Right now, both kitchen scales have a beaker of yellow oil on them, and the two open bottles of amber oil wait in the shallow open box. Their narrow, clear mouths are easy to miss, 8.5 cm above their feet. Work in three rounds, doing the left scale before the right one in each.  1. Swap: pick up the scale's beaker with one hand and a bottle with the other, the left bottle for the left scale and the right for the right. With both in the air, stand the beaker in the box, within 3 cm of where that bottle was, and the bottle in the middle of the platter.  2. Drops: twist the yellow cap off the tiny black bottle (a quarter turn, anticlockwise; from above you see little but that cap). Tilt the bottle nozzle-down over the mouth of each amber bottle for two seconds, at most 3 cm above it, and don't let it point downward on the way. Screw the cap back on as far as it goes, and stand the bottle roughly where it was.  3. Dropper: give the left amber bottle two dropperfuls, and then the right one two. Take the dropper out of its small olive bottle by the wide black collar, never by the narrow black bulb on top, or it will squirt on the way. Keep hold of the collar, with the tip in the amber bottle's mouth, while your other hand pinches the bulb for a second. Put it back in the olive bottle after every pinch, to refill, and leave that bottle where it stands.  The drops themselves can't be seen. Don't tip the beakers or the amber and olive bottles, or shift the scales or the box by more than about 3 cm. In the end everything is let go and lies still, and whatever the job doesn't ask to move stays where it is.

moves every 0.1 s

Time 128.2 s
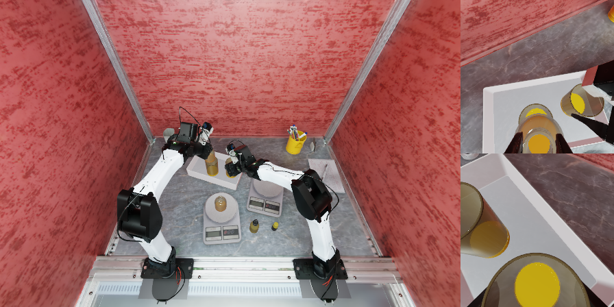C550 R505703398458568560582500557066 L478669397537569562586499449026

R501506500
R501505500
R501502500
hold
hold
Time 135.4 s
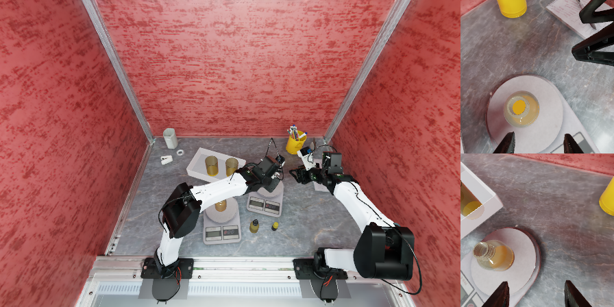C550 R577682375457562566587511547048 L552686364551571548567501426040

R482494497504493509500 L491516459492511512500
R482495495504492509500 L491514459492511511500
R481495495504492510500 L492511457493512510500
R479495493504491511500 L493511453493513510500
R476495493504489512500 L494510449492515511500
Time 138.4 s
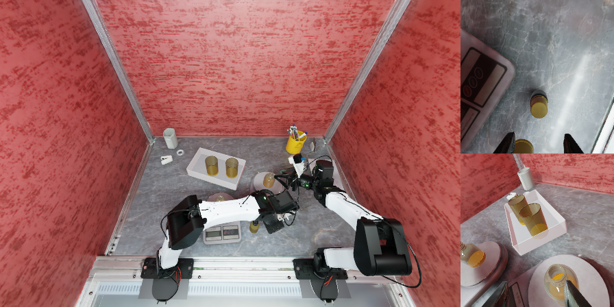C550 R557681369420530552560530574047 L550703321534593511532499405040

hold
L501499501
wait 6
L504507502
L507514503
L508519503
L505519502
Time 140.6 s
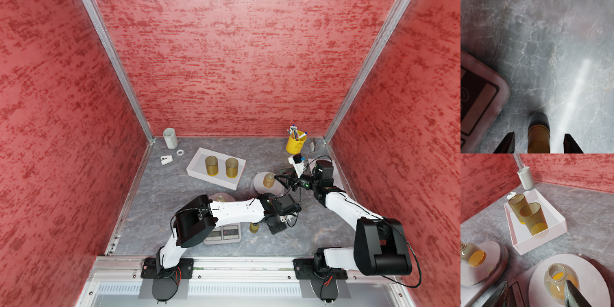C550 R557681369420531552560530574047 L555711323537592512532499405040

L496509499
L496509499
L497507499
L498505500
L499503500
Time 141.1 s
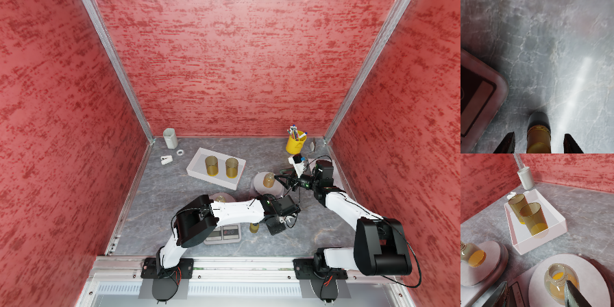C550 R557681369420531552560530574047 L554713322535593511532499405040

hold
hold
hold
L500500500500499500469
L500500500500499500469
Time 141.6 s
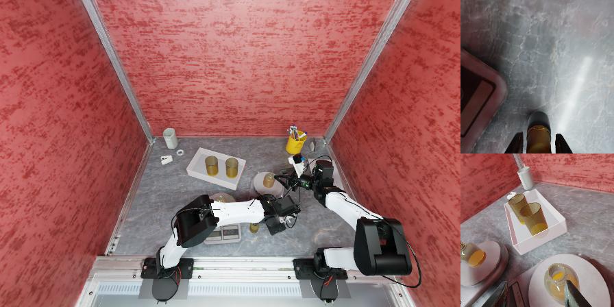C550 R557681369420531552560530574047 L554713322535593511532499405023

L500501500500500500484
L499500500500500500489
L499495500500500500489
L499489500500500501489
L496475503499499500490
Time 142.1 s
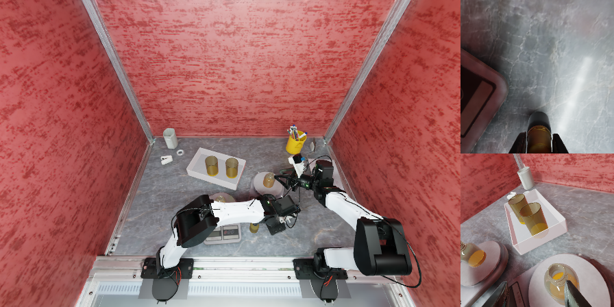C550 R557681369420531552560530574047 L554713322534593511532499405021

L493461505498499499490
R499500500499498502500 L485457514494498495490
R498500499497496503500 L477456521491498491490
R497500498497494504500 L471457526489497489490
R496496497497493505500 L467462526488498488490
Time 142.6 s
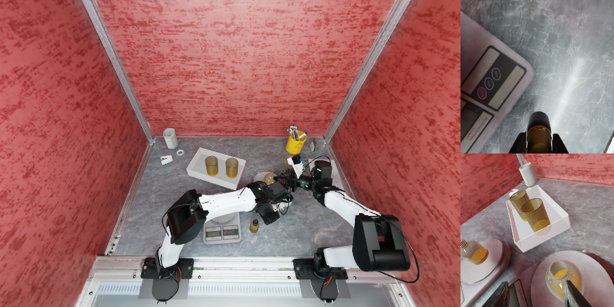C550 R556683368418532548557534574047 L547704330538592505537490408021

R494493496498492506500 L468468519486500487490
R494492496499491507500 L469471516485502487490
R489495492498491507500 L469470516484502486490
R485496490498490507500 L470468517484502484490
R484495490499491507500 L474470511486503485490
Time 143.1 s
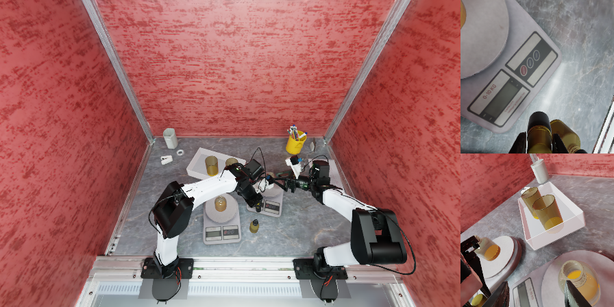C550 R553684366413529540548540578047 L534699341549587491541468414021

R476499484498491507500 L473471510485503484490
R469504478497491508500 L473471509484503483490
R473505480497492507500 L479473505486503485490
R473505481497493507500 L482474505487502486490
R472503483498495507500 L486476504487502485490
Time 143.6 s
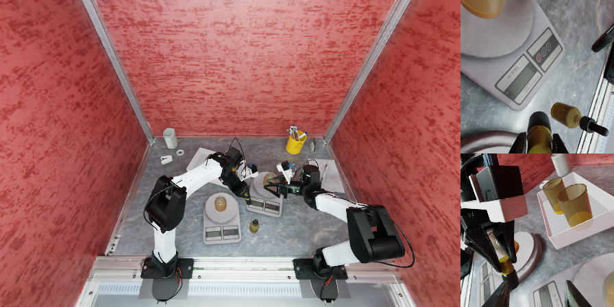C550 R542688358407524528537547580047 L523695348560577479538449423021

R469504481498495507500 L488477506487502485490
R477502487499497505500 L491481505490502488490
R483499494501499504500 L492482504491502489490
R486498496501500504500 L494481501492502489490
R485500494500500504500 L494481502492502490490
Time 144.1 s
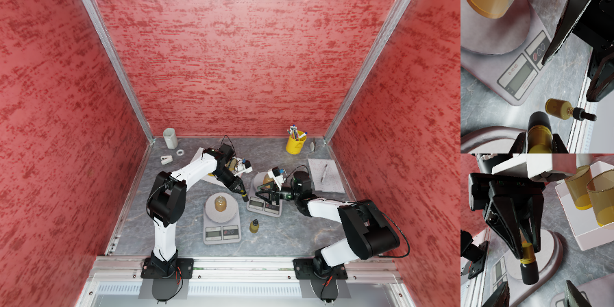C550 R532691351404521521529551581047 L518693351566569471533438429021

R487502494500500503500 L494482503493501490490
R490500497501501503500 L495482503494500491490
R492498499501501503500 L497483500495501492490
R493499499 L498483501496501492490
R494499498 L498483502496501492490
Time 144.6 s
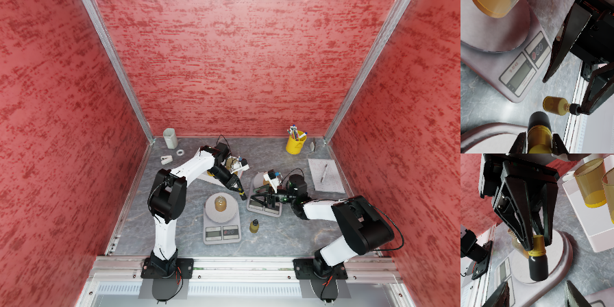C550 R528692349404519518526552581047 L516692353569564468531433432021

R494500498500501502500 L497483502496500492490
R495500498 L497484502496500493490
R497500500 L498484501496500493490
L500484500497500494490
R500498502 L501485499498500494490
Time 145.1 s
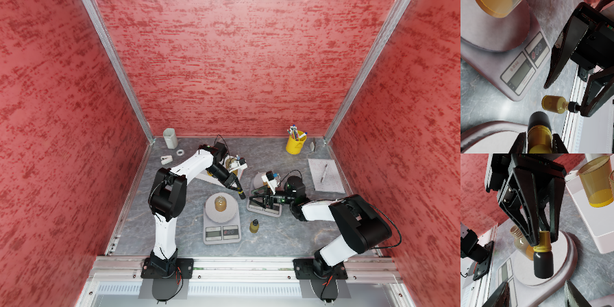C550 R526692348403518518525553581047 L515692354571562466530431434021

L501484499498500495490
L501485499498500495490
L501485499498500495490
L501487500499500495490
L500491500499500497490
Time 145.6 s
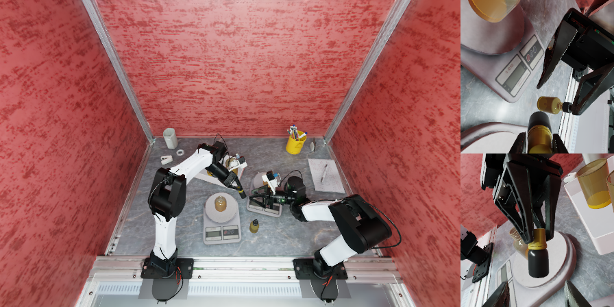C550 R526692348403517519526553581047 L515689354573559465527429435021

L500494500
L500496500
hold
hold
hold
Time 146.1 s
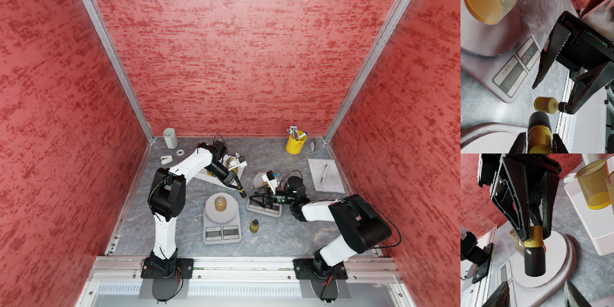C550 R526692348403517520526553581047 L515688353573558465526428436021

hold
R492502501
R485503502
R481503503
R487497507
R489492510504501502500
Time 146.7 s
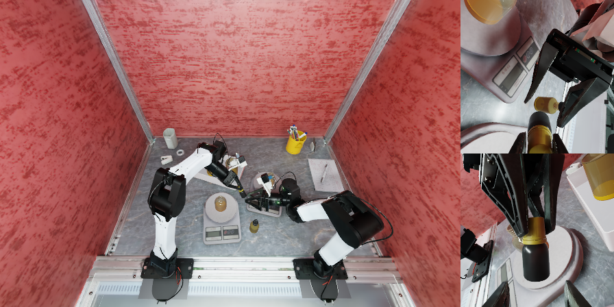C550 R521696347404520517526555580047 L515688353573558465526428436021

R489490511504501503500
R488492509504501502500
R488492508503501502500
R489491508504501502500
R489491509504501502500
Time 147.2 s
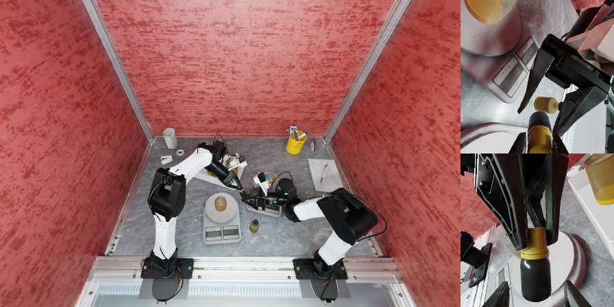C550 R518696348403519518525554580047 L515688353573558465526428436021

R490492509503501502500
R493492508503501502500
R495492507503501502500
R497491507503501502500
R497491506
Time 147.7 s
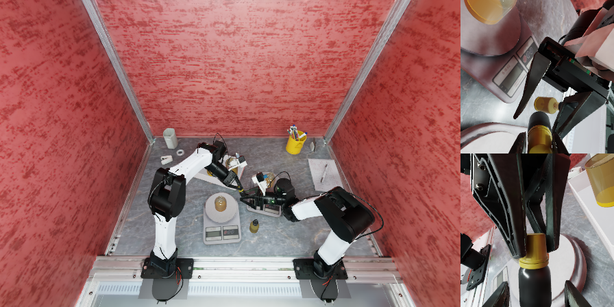C550 R516696348403518518525554581047 L515688353573558465526428436021

R497492506
R497492505
R498493504
R499496502
R499498501
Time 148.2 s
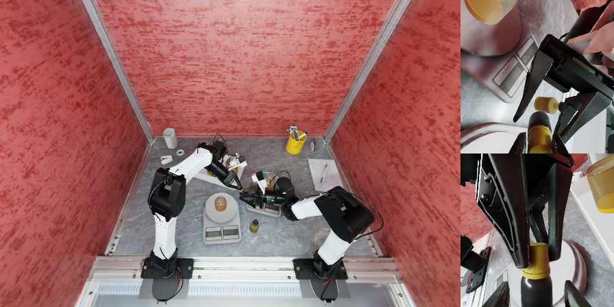C550 R515694350403517519525552582047 L515688353573558465527428436021

hold
hold
hold
hold
hold
R500500500500500499463
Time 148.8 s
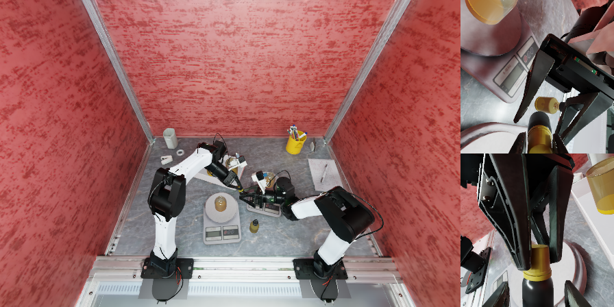C550 R515694350403516519525552582039 L515688354573558465527428436021

R500500500500500499463
R501500500500500499480
R501500500499500500487
R501500500501502498487 L501500499496495504490
R501500500502504496487 L501500499493489509490
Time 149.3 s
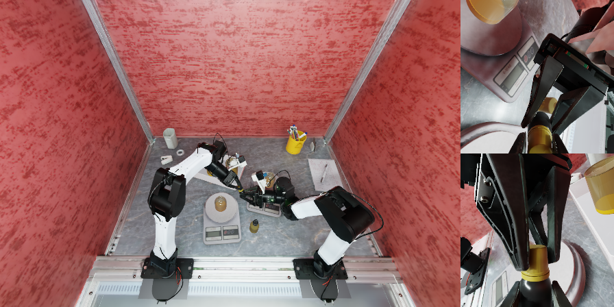C550 R515694350404517520526552581025 L515688354573559466529427437021

R501500500504506495490 L501501499489484513490
R501500499505507494490 L500500498488481515490
R502501499506507493490 L500501498487480516490
R503503498506508493490 L500503497486479517490
R504504498506508493490 L501504497485479517490
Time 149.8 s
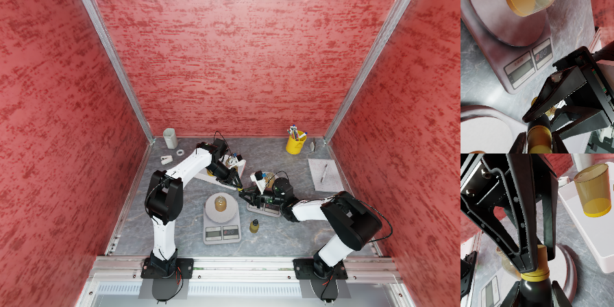C550 R515693351407522529537546581025 L514688354569567472554427457021

R504504498506508493490 L501504496485479517490
R504503499506508493490 L501503497486479517490
R504501499507508493490 L501500497487479516490
R504499500507507494490 L501498498488480516490
R504498499507507494490 L501497497488481515490
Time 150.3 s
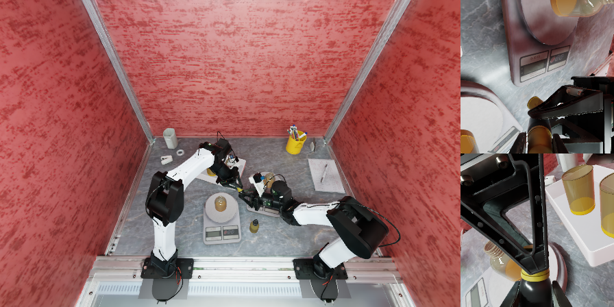C550 R515694351412528539548538579025 L514689355561575476574435485021

R504499499507506494490 L500497497488482515490
R504501498506506494490 L500499496487482515490
R504503497505506494490 L500502496487482515490
R505506497504506493490 L501505495486483515490
R505508496503505494490 L501507495488488511490
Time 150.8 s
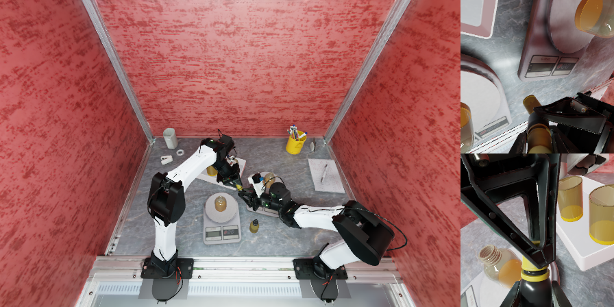C550 R515692352417529548556530578025 L513686355553582480585447508021

R506508495501503495490 L501507496491492507490
R506509494500501497490 L499504497494496504490
R506508494 L499501499496498503490
R505507493 L499500500497499502490
R505507493 L499499500497499501490
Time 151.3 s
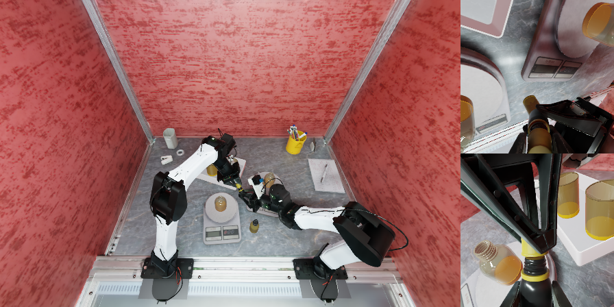C550 R516694351419531550558528577025 L513686356551584480586451514021

R505506493 L499498500496500501490
R504505494 L498498500496500501490
R503502495 L497502499495500501490
R502500496 L497506496495500502490
R502500496 L498508495495501502490
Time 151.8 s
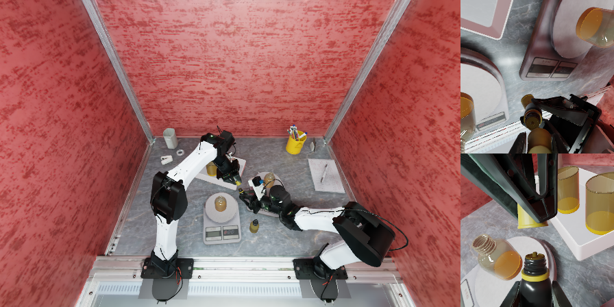C550 R516696350419533549558529576025 L512683358551584481586451514021

R502499497 L500508495496501501490
R502499497 L500507496496501501490
R502498498 L500507496496501501490
R501496499 L500507496496501501490
R500495500 L500504497
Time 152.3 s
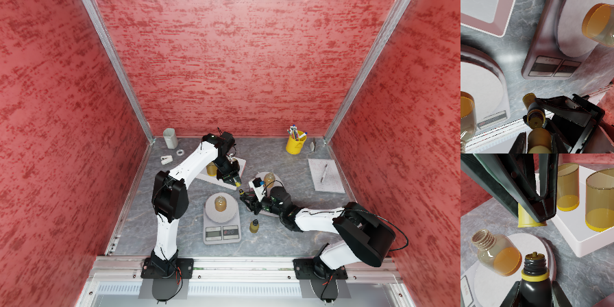C550 R517697349419533549558528577025 L512685357550584478587452515021

R500495500 L500501498
R500497500
hold
hold
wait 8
R500502499498499500490 L496496503
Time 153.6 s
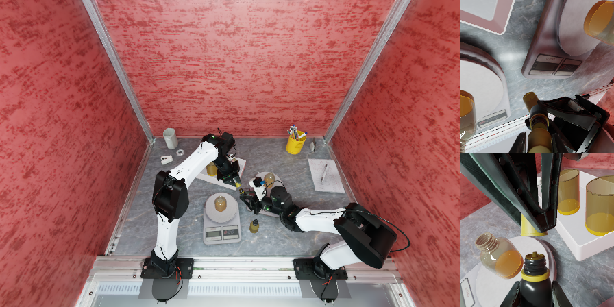C550 R517695350419531549557527577025 L512685356550583477587452515021

R500502497496498500490 L491492507
R494498494490494502490 L485494507
R488494490484489503490 L481499505
R483487489479486505490 L479505500
R480482490477485507490 L479505497
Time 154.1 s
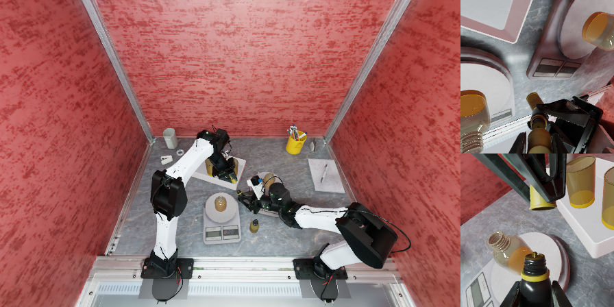C550 R513694347414535538550538578025 L507683360551583478586452516021

R479483486475483507490 L478505496
R479488483473483506490 L478502496
R477491482472482505490 L478499496
R476495481471482504490 L478497495
R475495481470482503490 L478496494
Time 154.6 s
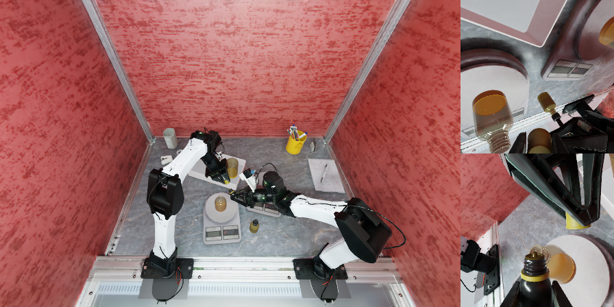C550 R505687343406533512531561573025 L499686361550583477587453517021

R475493481471482503490 L478496494
R478494483473485503490 L480496494
R481498483474487502490 L483497494
R487506484477491501490 L488496494
R490511488479495499490 L493496493
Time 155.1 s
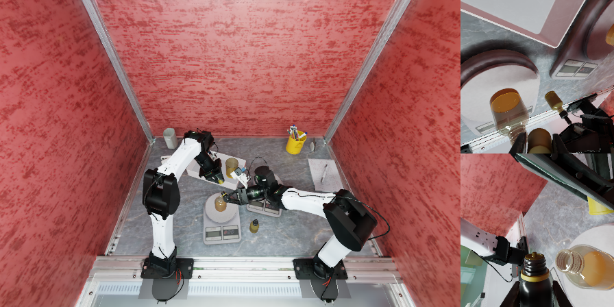C550 R498686339405530491520580557025 L493687361550583477586452516021

R494512492481499498490 L496495493
R495511495483501498490 L497495493
R495507496480504497490 L497495493
R496505495477506495490 L497495493
R496503495473508494490 L497495494
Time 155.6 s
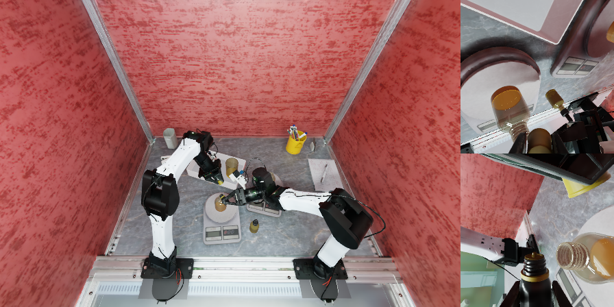C550 R496688337405530488524589538025 L493686360550583477586452515021

R497501497472510492490 L498497497
R498498499471511492490
R498494500471512492490
R496489501472512492490
R495486502473512493490
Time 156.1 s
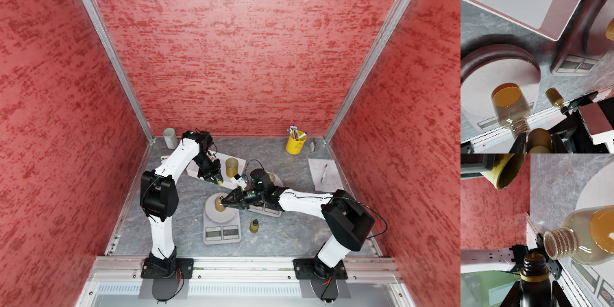C550 R496688336407536489535593504025 L492685359550583477586452515021

R494486503473512493490
R496488503473512492490
R496489503473512492490
R496489503473511492490
R496489503473511493490
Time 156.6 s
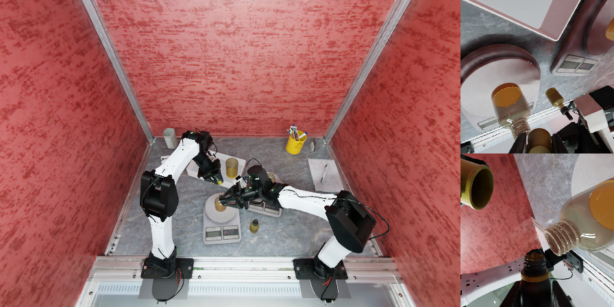C550 R494685336409540490541586471025 L492685359550583477586452515020

R496490503473511493490
R496492503473511492490
R496493504473511492490
R496494505473511492490
R497497505472511491490
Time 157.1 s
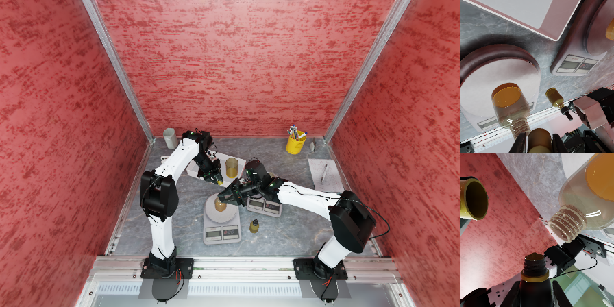C550 R493681337410543489541571443025 L492685359550583477586452515020

R497501506472512490490
R497504507471512490490
R498507506478509491490
R499509504484506493490
R500508502490503495490
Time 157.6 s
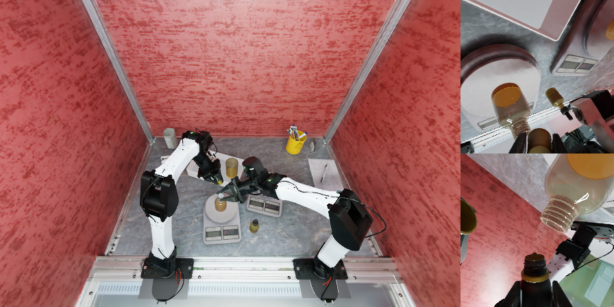C550 R492680338412546488538553425025 L492685359550583477586452515020

R500507502493502496490
R499506503495501497490
R499505503496501498490
R499504503497501498490
hold
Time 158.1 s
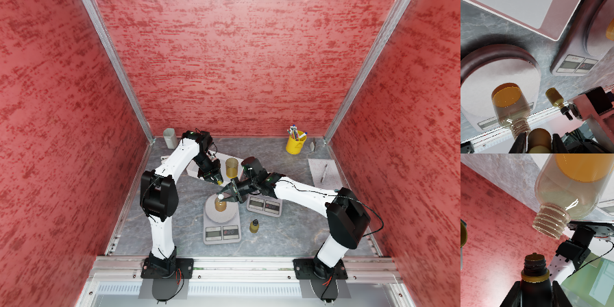C550 R492681339413548487539548422025 L492685359550583477586452515020

hold
hold
hold
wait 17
R501499498508497503490
R501498495515493505490
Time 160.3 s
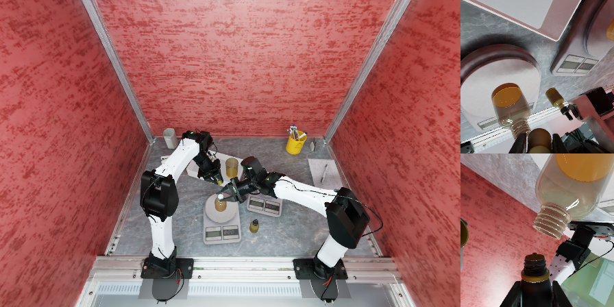C550 R491681339413548487539550423025 L492685359550583477586452515020

R503497493521491507490
R505497492525489507490
R505493492528489509490
R505489493530488510490
R505489494531488511490
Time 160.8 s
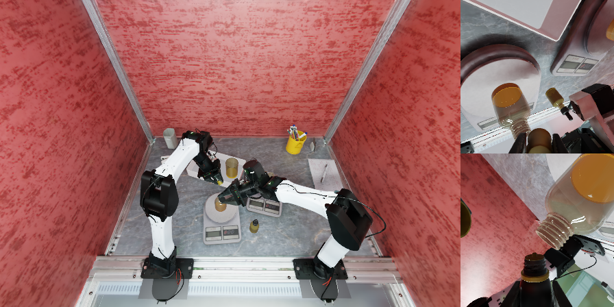C550 R493684338412546488544569443025 L492685359550583477586452515020

R504491494531488511490
R504494494531488511490
R504494495531487511490
R504492495531487511490
R504491496531487511490
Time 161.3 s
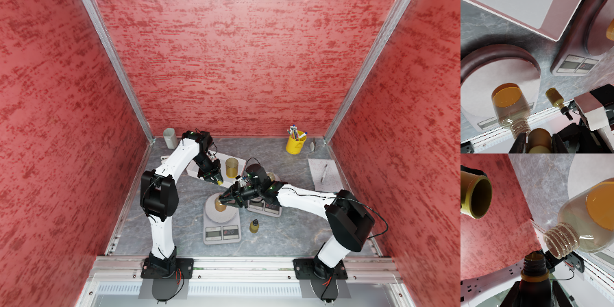C550 R494686337410542490543586473025 L492685359550583477586452515021

R505492495531486512490
R505492495530486512490
R505493495530486512490
R504494495530486511490
R504497495530486511490
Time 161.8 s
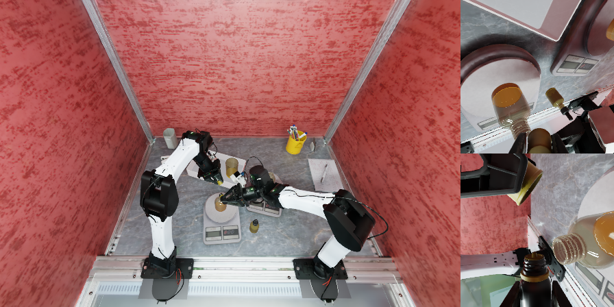C550 R495686338407536490535593508025 L492685359550583477586452515021

R504499496530486510490
R504500497529486510490
R503501497528486509490
R505497498526487508490
R507492498524489507490
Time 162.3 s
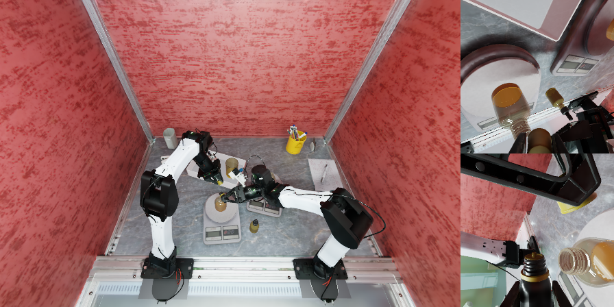C550 R496686339406531489524588541025 L492685359550583477586452515021

R520491504519495506490
R531491510514500504490
R530492507509501503490
R532491506507503502490
R534494504504504502490
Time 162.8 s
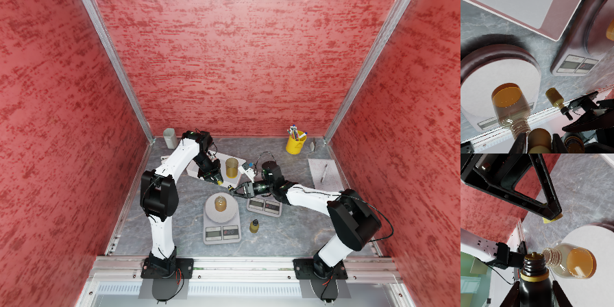C550 R506684346404530497524582552025 L492685359550583477586452515021

R537497504502505501490
R541498509501507500490
R540497509501507500490
R538497507501506500490
R538499506501506500490
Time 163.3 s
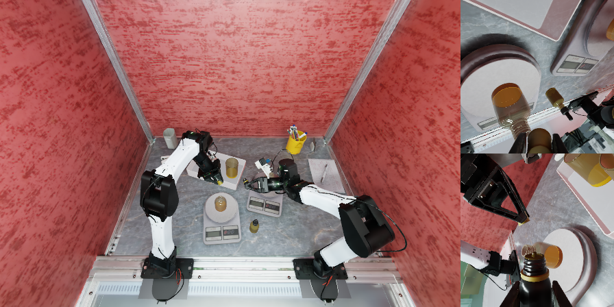C550 R522684355405530512532581549025 L492685359550583477586452515021

R539500506500506500490
R537500505500506500490
R537499506500506500490
R537499506500506500490
R535499505501505501490
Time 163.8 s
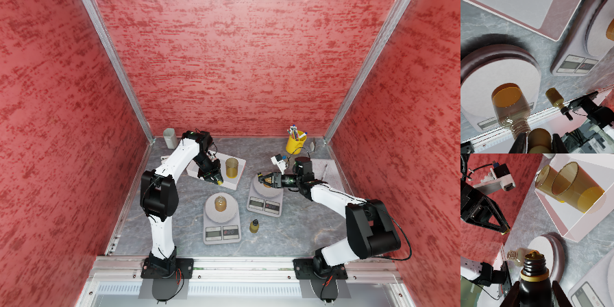C550 R538684363409532526540580544025 L492685359550583477586452515021

R535499506500506501490
R534499507500506501490
R526499503500504501490
R519501501498503502490
R513504499496502503490
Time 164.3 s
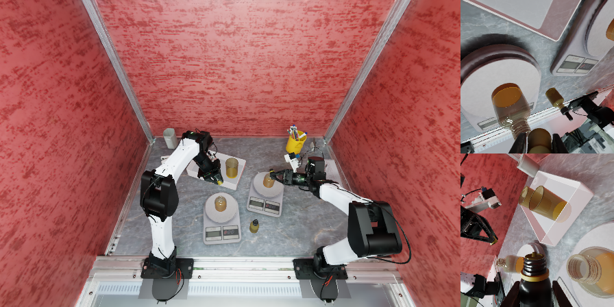C550 R551685369413532537546580538025 L492685359550583477586452515021

R507509497493502504490
R501514494490502505490
R496513492486503506490
R495510491483504507490
R495503493480506508490
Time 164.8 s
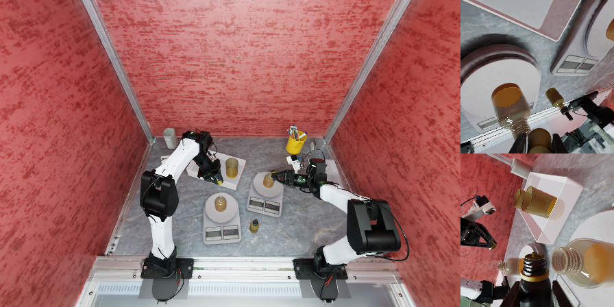C550 R553688369413533538544587525025 L492685359550583477586452515021

R494500493477508509490
R494498493475509509490
R494495493474510509490
R495493494473510509490
R495490494473511509490
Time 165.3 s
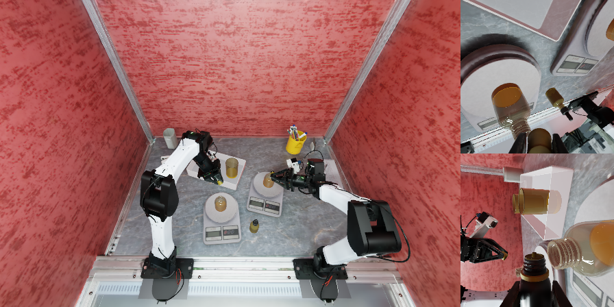C550 R552689368414535537535593493025 L492685359550583477586452515021

R495489496473511509490
R495487497474511509490
R496486499475511509490
R496487499475510509490
R496488499475510509490
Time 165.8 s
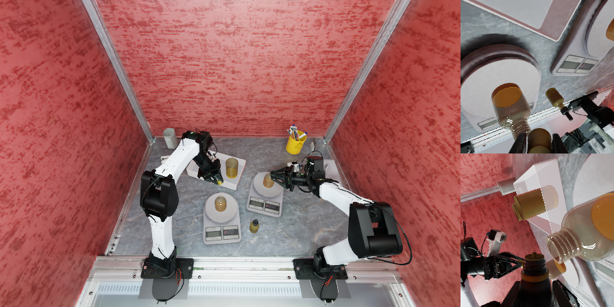C550 R551686369416538538523589460025 L492685359550583477586452515020

R496488498476510508490
R496490498475510508490
R496490498475510508490
R497490499476510508490
R497491499476510508490
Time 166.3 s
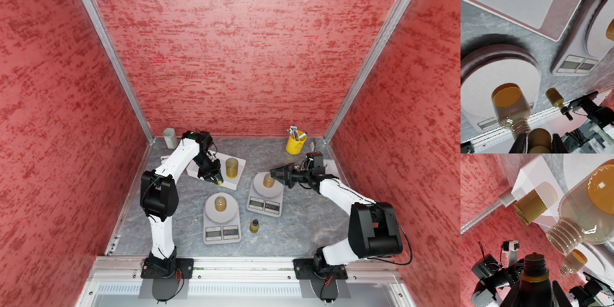C550 R550683370417541537508576435025 L492685359550583477586452515020

R497493500475510508490
R497494500474509508490
R497496501474509508490
R498499501473510508490
R498502498479507506490
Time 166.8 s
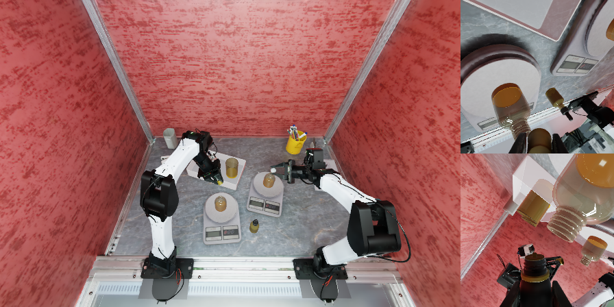C550 R550680372417543536493556417025 L492685359550583477586452515020

R498503497486504504490
R498502496492502502490
R498501496495501501490
R498500496496500501490
R498500497
